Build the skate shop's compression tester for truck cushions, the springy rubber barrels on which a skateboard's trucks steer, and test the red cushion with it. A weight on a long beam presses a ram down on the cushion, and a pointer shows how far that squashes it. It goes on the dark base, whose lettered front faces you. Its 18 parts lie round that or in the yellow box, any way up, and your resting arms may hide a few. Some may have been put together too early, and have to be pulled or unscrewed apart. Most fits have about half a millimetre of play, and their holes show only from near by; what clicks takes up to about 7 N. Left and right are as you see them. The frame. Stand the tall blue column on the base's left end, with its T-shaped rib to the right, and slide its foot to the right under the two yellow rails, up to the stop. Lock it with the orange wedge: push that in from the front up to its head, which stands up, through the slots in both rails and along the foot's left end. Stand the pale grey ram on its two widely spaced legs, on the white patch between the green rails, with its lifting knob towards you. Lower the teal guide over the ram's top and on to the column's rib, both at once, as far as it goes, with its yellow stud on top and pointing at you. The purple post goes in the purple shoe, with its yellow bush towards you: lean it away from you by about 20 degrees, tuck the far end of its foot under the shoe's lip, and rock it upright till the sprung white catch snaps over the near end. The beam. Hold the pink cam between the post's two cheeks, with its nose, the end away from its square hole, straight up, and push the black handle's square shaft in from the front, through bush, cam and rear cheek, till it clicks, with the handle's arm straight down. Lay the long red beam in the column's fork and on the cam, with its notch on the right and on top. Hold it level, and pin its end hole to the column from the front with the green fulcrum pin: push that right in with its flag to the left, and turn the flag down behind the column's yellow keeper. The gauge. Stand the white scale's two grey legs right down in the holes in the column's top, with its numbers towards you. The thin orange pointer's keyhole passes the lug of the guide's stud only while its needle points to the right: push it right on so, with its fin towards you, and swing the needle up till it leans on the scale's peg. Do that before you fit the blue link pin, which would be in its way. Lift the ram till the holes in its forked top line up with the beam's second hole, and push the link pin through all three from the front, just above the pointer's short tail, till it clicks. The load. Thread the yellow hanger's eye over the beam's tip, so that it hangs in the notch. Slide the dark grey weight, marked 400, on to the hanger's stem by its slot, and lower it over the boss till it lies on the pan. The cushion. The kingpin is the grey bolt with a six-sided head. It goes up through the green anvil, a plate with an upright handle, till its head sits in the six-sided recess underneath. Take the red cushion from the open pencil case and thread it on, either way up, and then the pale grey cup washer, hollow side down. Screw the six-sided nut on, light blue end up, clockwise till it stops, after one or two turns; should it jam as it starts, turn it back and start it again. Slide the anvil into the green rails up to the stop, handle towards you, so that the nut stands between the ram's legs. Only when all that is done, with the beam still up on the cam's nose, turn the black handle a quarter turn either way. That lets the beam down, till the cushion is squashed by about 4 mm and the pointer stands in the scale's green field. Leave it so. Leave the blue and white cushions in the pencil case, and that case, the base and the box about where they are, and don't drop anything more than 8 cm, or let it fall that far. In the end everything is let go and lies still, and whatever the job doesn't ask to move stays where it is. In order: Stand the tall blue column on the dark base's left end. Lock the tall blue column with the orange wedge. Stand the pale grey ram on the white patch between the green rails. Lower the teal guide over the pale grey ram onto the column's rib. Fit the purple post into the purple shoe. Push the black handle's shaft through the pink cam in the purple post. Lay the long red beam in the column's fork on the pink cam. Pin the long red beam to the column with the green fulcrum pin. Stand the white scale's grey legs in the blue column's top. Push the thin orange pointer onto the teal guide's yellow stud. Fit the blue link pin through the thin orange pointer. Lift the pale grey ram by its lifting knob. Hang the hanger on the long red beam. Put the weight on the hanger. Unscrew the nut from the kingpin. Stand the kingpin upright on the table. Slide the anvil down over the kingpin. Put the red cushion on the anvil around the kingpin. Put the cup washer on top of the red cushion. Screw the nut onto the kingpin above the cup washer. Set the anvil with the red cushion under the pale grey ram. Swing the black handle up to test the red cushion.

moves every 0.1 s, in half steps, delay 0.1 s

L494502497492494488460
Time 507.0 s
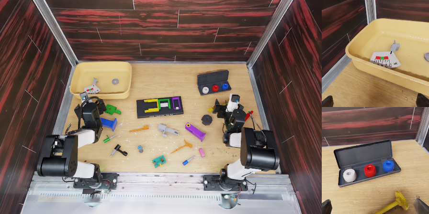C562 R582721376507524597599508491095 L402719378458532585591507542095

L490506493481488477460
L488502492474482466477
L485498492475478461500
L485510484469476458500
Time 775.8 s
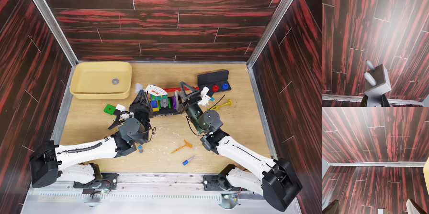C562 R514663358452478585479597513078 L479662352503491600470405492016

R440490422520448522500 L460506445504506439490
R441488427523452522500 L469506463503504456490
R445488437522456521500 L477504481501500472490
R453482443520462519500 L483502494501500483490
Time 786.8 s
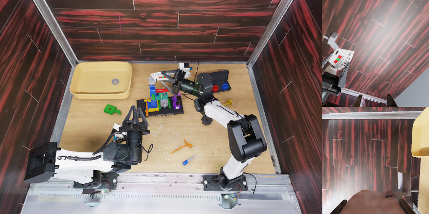C562 R498673381409492541492600502059 L473663336503488599443418492028

R503542503493500498500
R503536503493500498500
R501530501493500498500
R503528500493500498500
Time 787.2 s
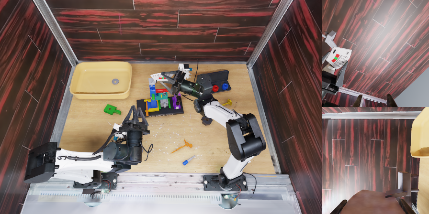C562 R498675381409492541492600502059 L473663336503488599443418492028

R503528500493500498500
R503530500493500498500
R503526503493500498500
R501518504
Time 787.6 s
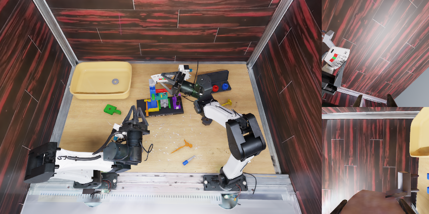C562 R498677381409493541492600501059 L473663336503488599443418492028

R501508501
hold
hold
hold
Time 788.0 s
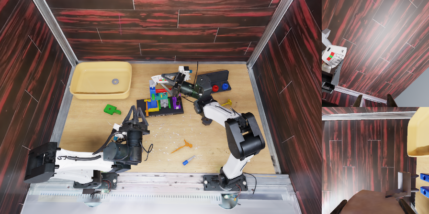C562 R498679381409494541493600499059 L473663336503488599443418492028

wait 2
R501500499
R502504496
R502508496501500499500
R500508497
hold
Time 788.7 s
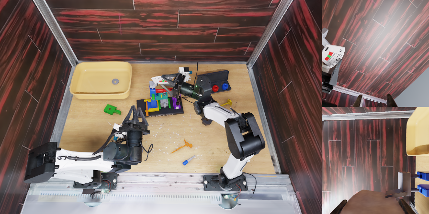C562 R498680381409494541493600498059 L473663336503488599443418492028

hold
hold
hold
hold
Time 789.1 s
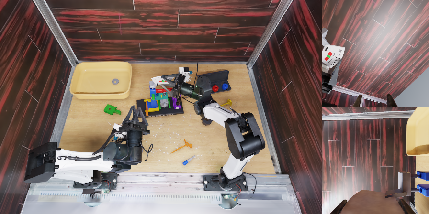C562 R498680380409494541493600498059 L473663336503488599443418492028

hold
hold
R500504500
R500506500
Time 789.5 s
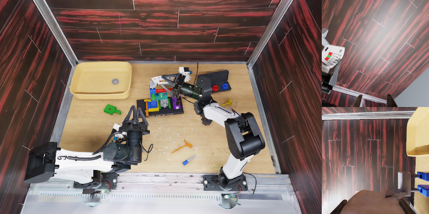C562 R498680380409494541493600499059 L473663336503488599443418492028

R500508500
R499508501
R499506501
R500506500
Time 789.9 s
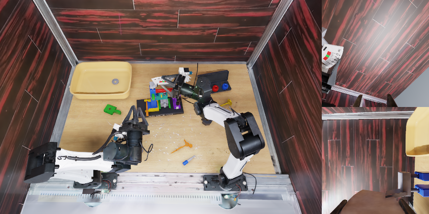C562 R498681380409494541493600499059 L473663336503488599443418492028

hold
hold
hold
hold
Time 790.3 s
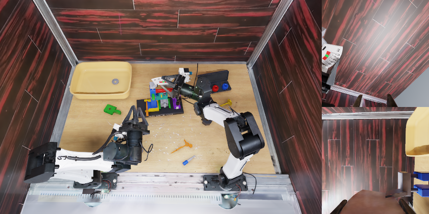C562 R498682380409494541493600500059 L473663336503488599443418492028

R499506501
R500512500
R500518500
R500520500
R499514501
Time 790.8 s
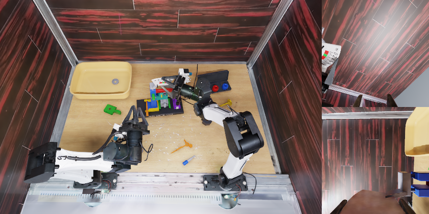C562 R498683380409494541493600500059 L473663336503488599443418492028

R499512501
R500512500
R500510500
R500508500
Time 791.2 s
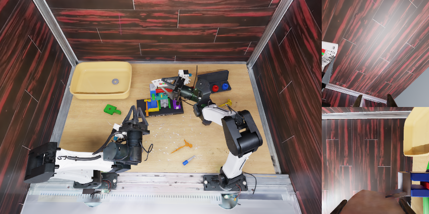C562 R498685380409494541493600500059 L473663336503488599443418492028

R500508500
R500508500
R499508501
R499508501
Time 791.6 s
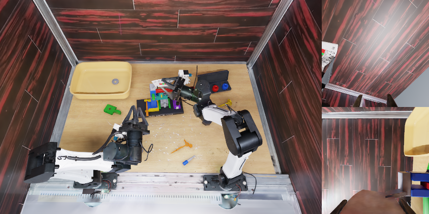C562 R498685380409493541493600501059 L473663336503488599443418492028

R499508501
R499508501
R499508501
R500508500
R499506501
R500506500
R500506500
R500506500
R500506500
R500506500
R499506501
R500506500
R500506500
R500506500
R500506500
R500506500
R500506500
R499506501
R500506500
R500506500
R500502500500500500500
R500498500
R500498500503500500516
R500498500501500499516
R499492499504500502510
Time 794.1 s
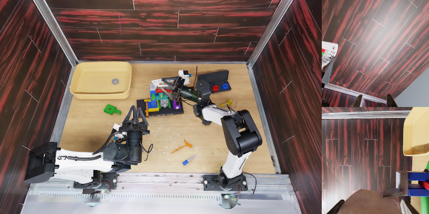C562 R498687380409494541493600499069 L473663336503488599443418492028

R500482497508500503500
R501482499508500503500
R501482499508500503500
R500482497508500503500
R499482499508500503500
R501484499507500502500
R501484499507500502500
R501484499507500502500
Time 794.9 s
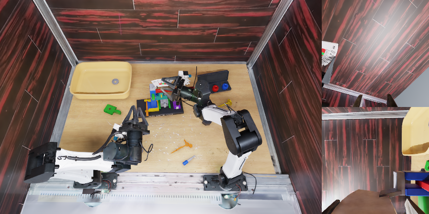C562 R498687380409495541493600498074 L473663336503488599443418492028

R499486499507500502500
R500488500
R500490500
R500494500
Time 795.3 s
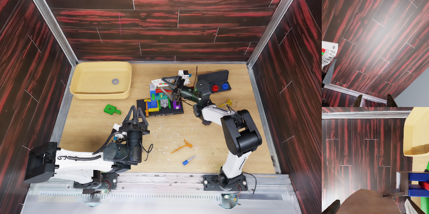C562 R498686380409493541493600500074 L473663336503488599443418492028

R500494500
R500496500
R500496500
R500496500
R500496500
R500496500
R500496500
R500496500
R500496500
R500496500
R500496500
R500496500
R500496500
R500496500
R500496500
hold
R523498490
R546502479
R555500465505492493500
R549498455511484485500
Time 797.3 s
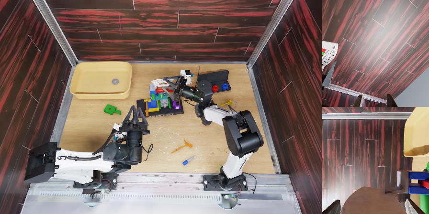C562 R502685380409493541493600502074 L473663336503488599443418492028

R530498447517472477495
R519508441517464471495
R515516443517462468494
R514516444518460467494
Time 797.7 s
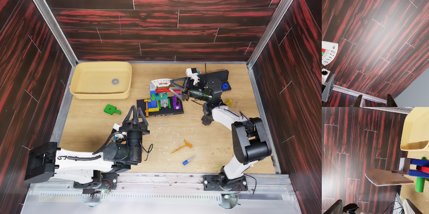C562 R508682374405498531502599513069 L473663336503488599443418492028

R511518441518460467494
R512522440517458465494
R511532438514460465494
R513540434511460465494
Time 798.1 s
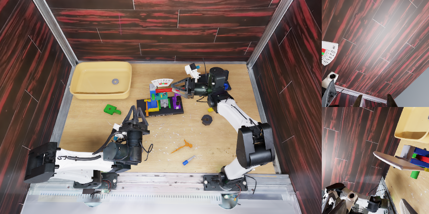C562 R510679368402511515515594530060 L473663336503488599443418492028

R514552430509460465494
R516564428504458463494
R516568426503458462494
R517566421503458462494
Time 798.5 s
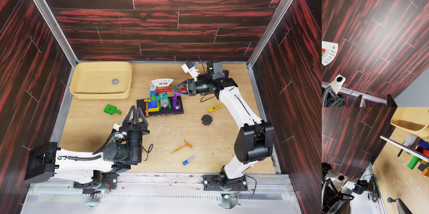C562 R511679364403525502523585547052 L473663336503488599443418492028

R516562417506458462494
R516560420506460462494
R512558424506460462494
R509554430506460462494
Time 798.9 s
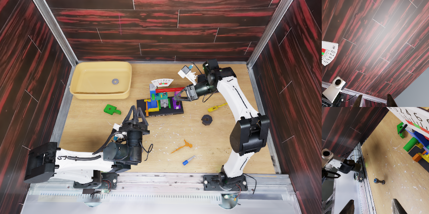C562 R513683358409540492527575561044 L473663336503488599443418492028

R508556435506462462494
R511556438506464462494
R512558442506464459494
R512558445507464461494
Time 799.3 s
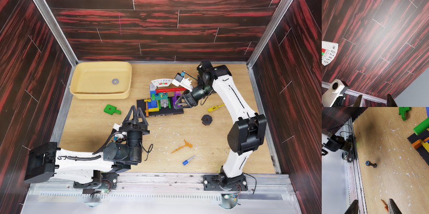C562 R513689350421559481526559576034 L473663336503488599443418492028

R514556447509464459494
R514558447509466459500
R515558445509466459500
R516558444509468459500
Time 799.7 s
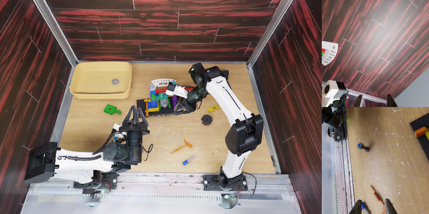C562 R512695345437574477520545587027 L473663336503488599443418492028

R521560443512468459500
R522556447514468462500
R522554450517468462500
R522556453517468462500
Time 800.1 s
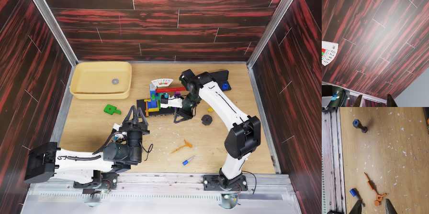C562 R512703338455586476511532594027 L473663336503488599443418492028

R523558454517468460500
R524560456517468460500
R524560459519468458500
R527562459520470460500
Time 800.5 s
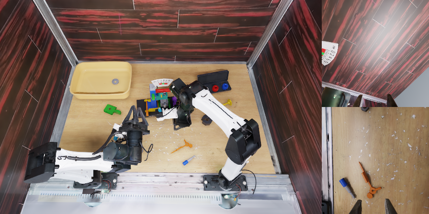C562 R512709334471594481499520598027 L473663336503488599443418492028

R529560460520470460500
R530560462520470460500
R531560466523470460500
R533562465523470460500
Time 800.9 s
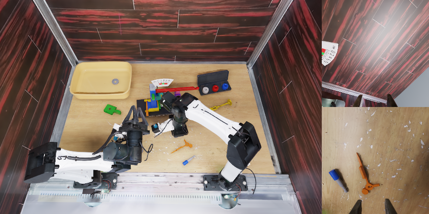C562 R513719328491599491481507598027 L473663336503488599443418492028

R534556469521472461500
R534548474520476465500
R532540479518480470500
R532530484511488476500
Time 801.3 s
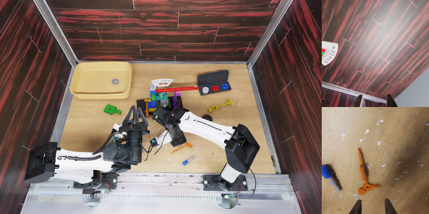C562 R513726324505600502467500595027 L473663336503488599443418492028

R532524484508492479500
R532522484505492479500
R533524477504492478500
R534524474504492478500
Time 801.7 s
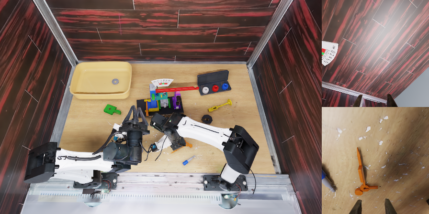C562 R514729323510599510461495592027 L473663336503488599443418492028

R535526476504492478500
R535526479504492478500
R533522480502494479500
R533516483499498482500
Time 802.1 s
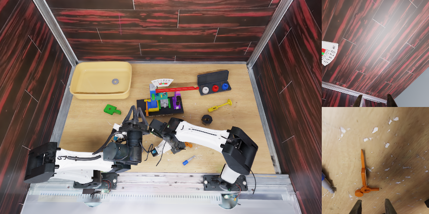C562 R514732321514598515456493589027 L473663336503488599443418492028

R535514484498500483500
R535512484495502483500
R535512484495502483500
R535512482495502483500
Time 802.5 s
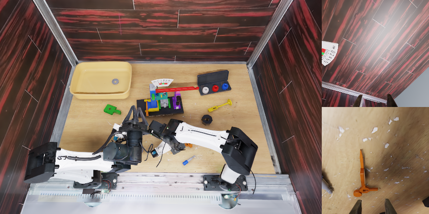C562 R514732321514597517454491588027 L473663336503488599443418492028

R535512482495502483500
R532512482494502484500
R526508487495502488500
R516506494496502493500
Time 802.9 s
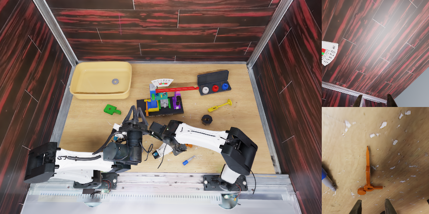C562 R517733320519597516454494588027 L473663336503488599443418492028

R509504495
R504504499
hold
hold
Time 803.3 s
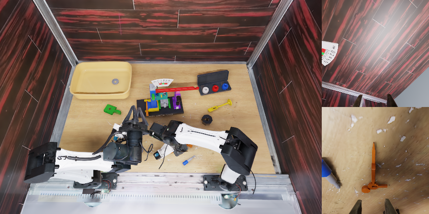C562 R518733319521597515454496589027 L473663336503488599443418492028

hold
hold
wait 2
R501520504
R504536504
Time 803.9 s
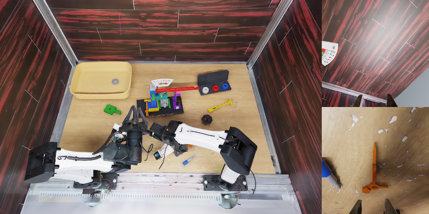C562 R518734319522597515454497589027 L473663336503488599443418492028

R504546507
R498532510
R492524515503498506500
R489520515504498507500
